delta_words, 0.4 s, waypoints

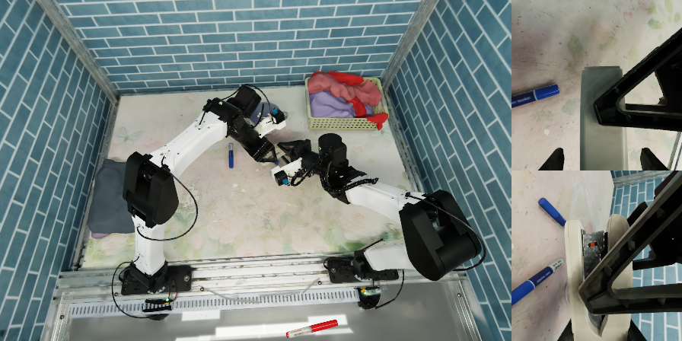R 71 707 434, -72 37 59, -20 -92 33, 35. L 30 706 420, 57 82 -3, 47 -36 -81, 60. Camera 868, -1 89 46, 100 1 0

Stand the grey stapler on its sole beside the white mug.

R close 35 L up 1 tipaway 0 close 43
